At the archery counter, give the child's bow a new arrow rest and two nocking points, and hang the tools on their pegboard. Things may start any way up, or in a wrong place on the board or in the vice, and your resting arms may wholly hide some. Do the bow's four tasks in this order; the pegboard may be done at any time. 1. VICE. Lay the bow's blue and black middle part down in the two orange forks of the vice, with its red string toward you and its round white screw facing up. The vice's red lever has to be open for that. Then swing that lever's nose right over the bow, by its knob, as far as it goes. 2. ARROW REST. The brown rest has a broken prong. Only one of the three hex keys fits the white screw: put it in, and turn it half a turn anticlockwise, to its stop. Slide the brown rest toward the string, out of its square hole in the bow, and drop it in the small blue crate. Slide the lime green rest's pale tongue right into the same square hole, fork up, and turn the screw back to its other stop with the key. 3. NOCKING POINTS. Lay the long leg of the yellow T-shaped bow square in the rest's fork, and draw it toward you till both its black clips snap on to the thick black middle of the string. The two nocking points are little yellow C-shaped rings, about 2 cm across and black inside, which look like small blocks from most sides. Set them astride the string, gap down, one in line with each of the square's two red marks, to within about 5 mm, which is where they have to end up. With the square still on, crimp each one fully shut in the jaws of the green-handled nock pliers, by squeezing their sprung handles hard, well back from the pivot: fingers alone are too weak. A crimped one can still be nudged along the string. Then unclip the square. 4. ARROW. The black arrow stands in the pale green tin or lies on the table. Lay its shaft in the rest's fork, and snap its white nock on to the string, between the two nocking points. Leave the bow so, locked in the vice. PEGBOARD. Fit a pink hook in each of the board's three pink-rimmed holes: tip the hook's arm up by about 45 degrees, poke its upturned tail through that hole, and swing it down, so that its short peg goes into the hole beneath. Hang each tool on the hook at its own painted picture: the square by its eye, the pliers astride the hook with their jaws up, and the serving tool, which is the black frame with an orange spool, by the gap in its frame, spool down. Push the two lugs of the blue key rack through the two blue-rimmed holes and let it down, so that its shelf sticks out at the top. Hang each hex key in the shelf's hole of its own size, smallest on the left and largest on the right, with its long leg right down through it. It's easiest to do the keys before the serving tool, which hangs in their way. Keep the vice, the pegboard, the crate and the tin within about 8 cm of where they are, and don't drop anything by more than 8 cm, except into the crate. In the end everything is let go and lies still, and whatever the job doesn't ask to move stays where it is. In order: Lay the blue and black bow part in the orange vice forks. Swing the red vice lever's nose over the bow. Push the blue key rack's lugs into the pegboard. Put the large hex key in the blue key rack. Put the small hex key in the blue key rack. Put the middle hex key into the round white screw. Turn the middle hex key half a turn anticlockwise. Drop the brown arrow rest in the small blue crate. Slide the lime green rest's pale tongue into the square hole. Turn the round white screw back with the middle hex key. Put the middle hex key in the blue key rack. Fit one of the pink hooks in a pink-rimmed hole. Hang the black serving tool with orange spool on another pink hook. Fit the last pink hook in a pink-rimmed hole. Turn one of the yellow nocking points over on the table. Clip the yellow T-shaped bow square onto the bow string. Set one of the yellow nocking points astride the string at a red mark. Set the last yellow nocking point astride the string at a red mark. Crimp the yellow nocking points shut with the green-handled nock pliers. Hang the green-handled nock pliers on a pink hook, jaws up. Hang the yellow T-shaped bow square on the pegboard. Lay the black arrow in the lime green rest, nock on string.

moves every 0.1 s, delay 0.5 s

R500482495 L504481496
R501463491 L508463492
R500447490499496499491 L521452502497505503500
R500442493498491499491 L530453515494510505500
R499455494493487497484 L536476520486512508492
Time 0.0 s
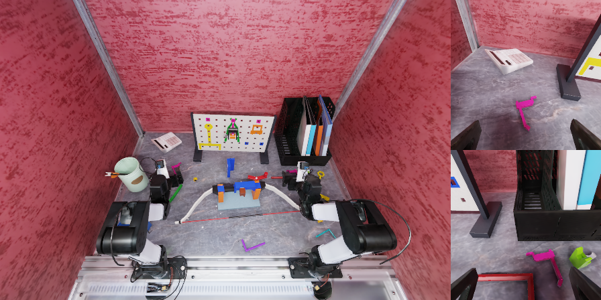C551 R589698379497536593600501503097 L435694379491529595599489512097

R498471491489485496489 L537497516481514510492
R495483490488484497494 L533508510482513510495
R493477489489482497489 L534510508482514511495
R493468489490481497489 L538506506484516511495
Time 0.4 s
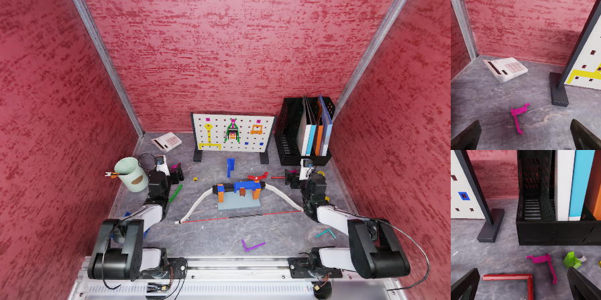C551 R590686377496534594600501504091 L440681379494526596599489509097

R492467490493483497494 L535502505487514509500
R491462489494481497488 L537500502488515509495
R491464486492480497489 L540503499487517510495
R493469488493483498494 L534503498489515509500
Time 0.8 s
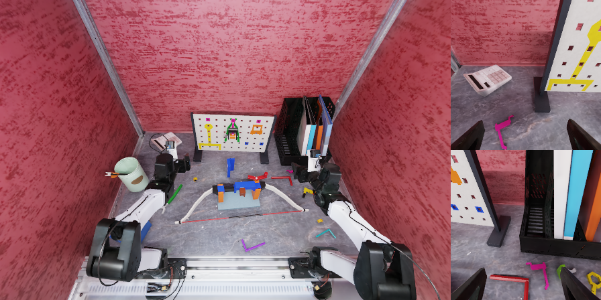C551 R591675376487540591599499514076 L450673386504536593600497497089

R492470488492482498490 L537503495489516509494
R491474486490481498490 L538505493489517510494
R493478487491484499495 L534504494491515508500
R492474486493483499500 L536504491491517508495
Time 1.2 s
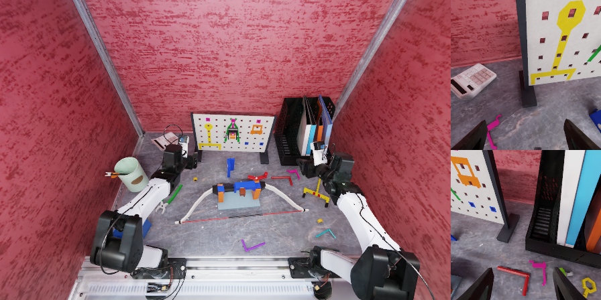C551 R591664375475546585596498529060 L462672389513548587598504483082

R491474483492482499500 L538505488490518509495
R492477486493484500500 L533504490492516508500
R492486487495489500500 L537504487492517508495
R491498486495492501500 L537506484491518509495
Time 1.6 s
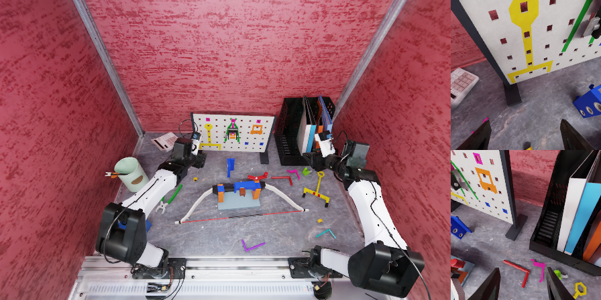C551 R592652375465552578591497542048 L474672389522557579594510467076

R493501489497495502500 L532505487492516508500
R495497493499496501500 L535505484492518508495
R496494495501497501500 L535507481492519509495
R496493496 L531506483493516507500
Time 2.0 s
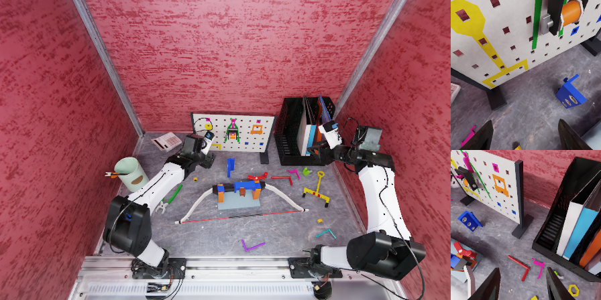C551 R592643374457556571584497553048 L485672387529565571587514452070

R497493497 L533507480492518507495
R498494499 L534507477491519508495
R499496499 L529505481493516507500
R500497499 L531507477492518507495
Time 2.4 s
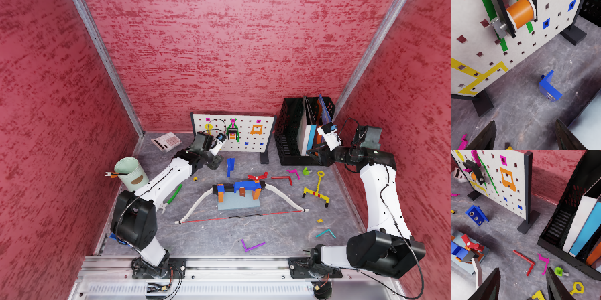C551 R590645371454559566582500557048 L495673384534571561577516438064

R500498499 L531510473491520509495
L525509478493517507500
L526511473492518508500
L526512469490520509500
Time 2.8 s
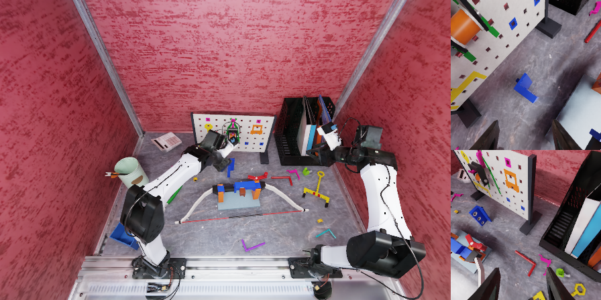C551 R590644371452558566581501558048 L506674380538577550564517425058

L522508475492516507500
L522510471491517507500
L517512468490516508500
L518510469491516508500
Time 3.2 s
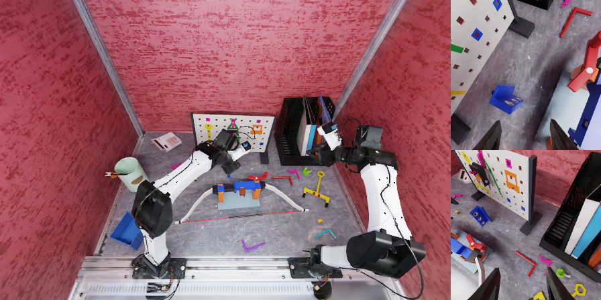C551 R590644371452558566581501558048 L516676374541583539549516415054

L515509469492515507500
L510508471492513506500
L507506476493510505500
L506505480494508504500
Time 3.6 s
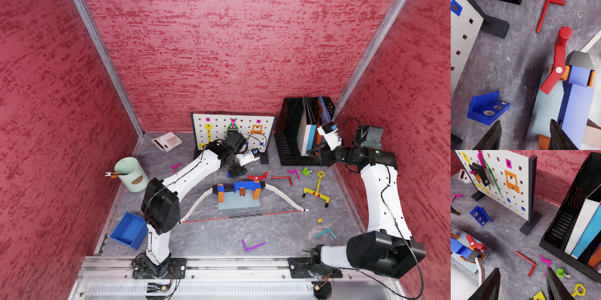C551 R590643370452558566581500558048 L523678368540587528534514407054

L505505482494507504500
L505505483494507504500
L505505484495507503500
L504505484495506503500
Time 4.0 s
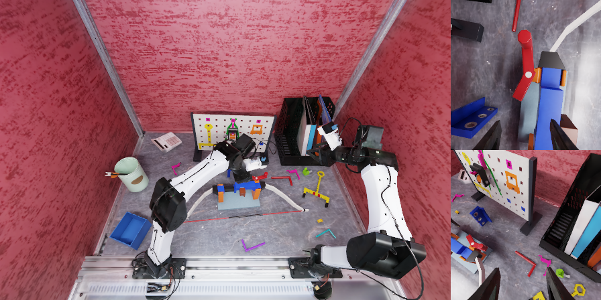C551 R590643370452558566581500558048 L528680360538591518521511403054

L504505484495506503500
L503504488495505502500
L503503491496504501500
L501503492496503501500
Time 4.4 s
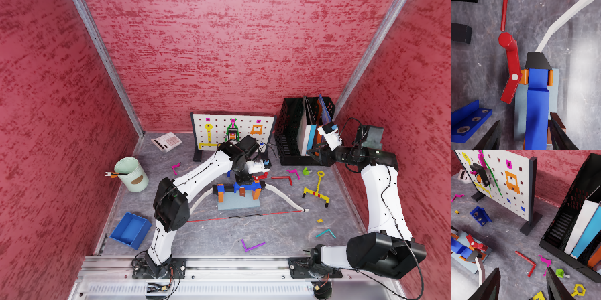C551 R590643370452558566581500558048 L530680357536592514516509402054

L501503493496502501500
L501502493496502501500
L502502493497502501500
L501502494497502501500
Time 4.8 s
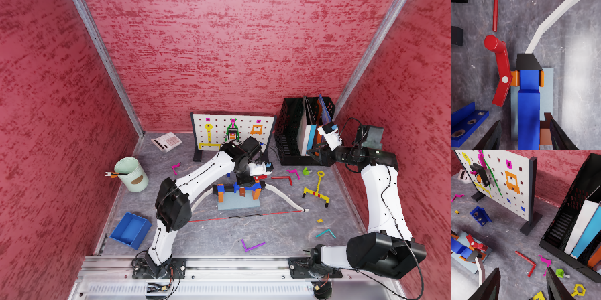C551 R590643370452558566581500558048 L531680355534593511512507401054

L501502495
L501501497
hold
hold
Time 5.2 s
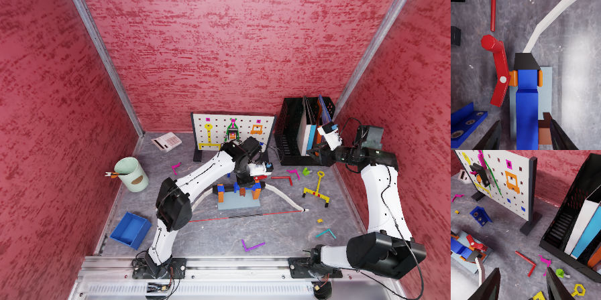C551 R590643370452558566581500558048 L531681354534594510511506401054

hold
hold
hold
L502507505500499499500
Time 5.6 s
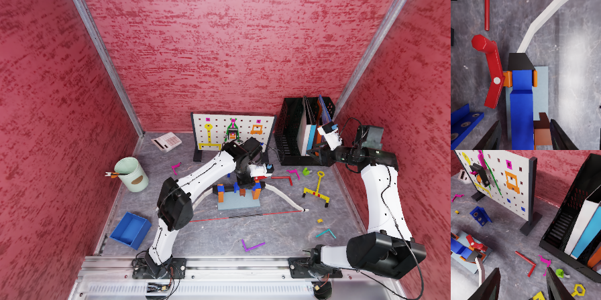C551 R590643370452558566581500558048 L531681353533594507509504401054

L504513507
L504513508500498499500
L504516507
L504516505499498499500
L504515504
L504514503
L503514503
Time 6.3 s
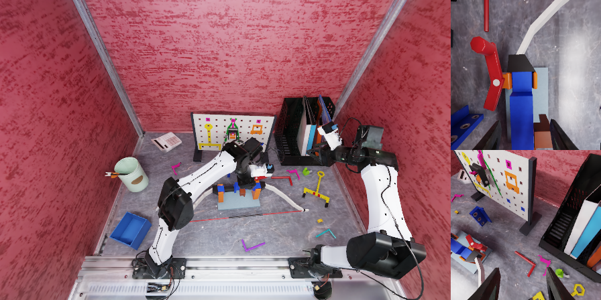C551 R590643370453558566581500558048 L532682353534594507509504401054

L503514502
L504515502
L504515502
L503512501
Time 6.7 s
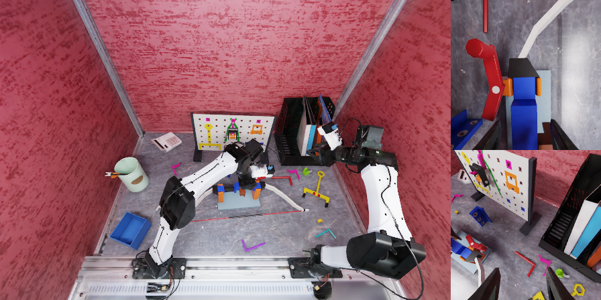C551 R590643370453558566581500558048 L533685354534594507509504400054

L502509501
L501507501
L500506500
L500506500
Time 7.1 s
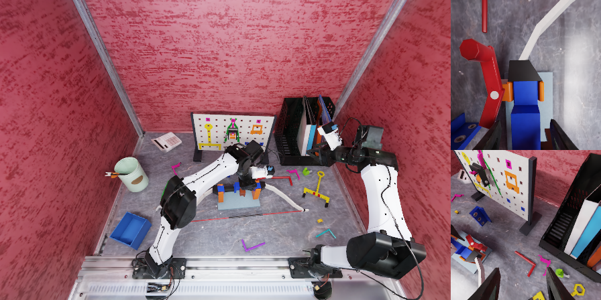C551 R590643370453558566581500558048 L534688355534594507509504400054

L500507500499499500492
L500505500499499500492
L500503500
hold
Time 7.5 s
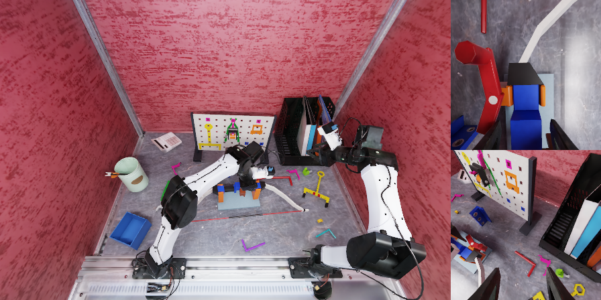C551 R590643370453558566581500558048 L535689355535594507509504400054

hold
hold
L499500500500500500460
L499500500500500500460
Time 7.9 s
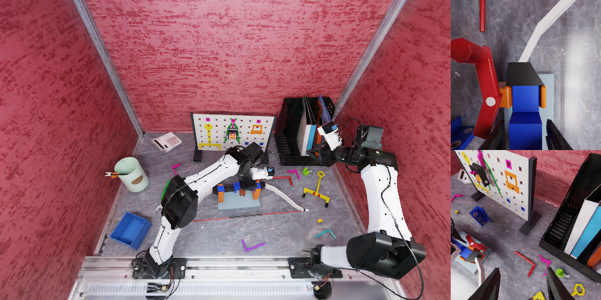C551 R590643370453558566581500558048 L535690355535594506510503401046

L500500500500500500474
L499500500500500500474
L499500500500500500473
hold
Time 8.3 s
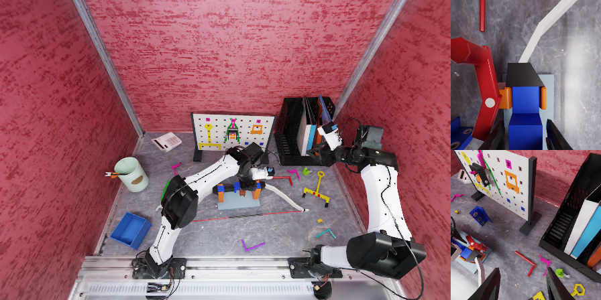C551 R590643370453558566581500558048 L535691355535594506510503401037

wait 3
L499497501
L499494501
L499491501
L499488501
L499485501
L500482500
L500479500
L500476500
L500473500
L500472501
L500470500
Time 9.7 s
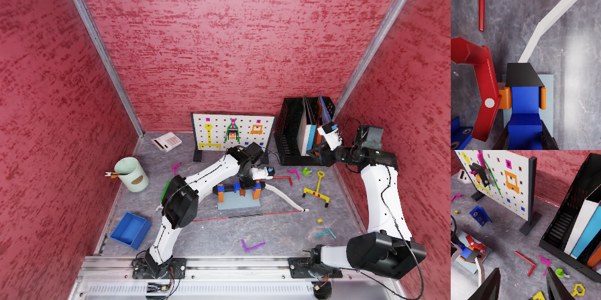C551 R590643370453558566581500558048 L535690355534594506510502401028

L499469500
L499475500
L498481500
L498488499
